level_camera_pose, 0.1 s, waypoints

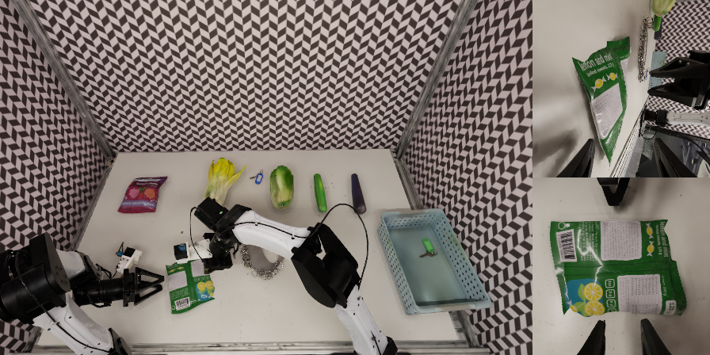R -176 825 356, -47 87 -14, -28 0 96, 30. L -308 837 308, 90 35 27, 34 -94 9, 56. Camera 883, -1 77 64, 100 1 0
R456706339453587486472500596030 L423709327590535527534406509056

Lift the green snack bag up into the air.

R456706339454587485472501596030 L423709327590534525533406510056
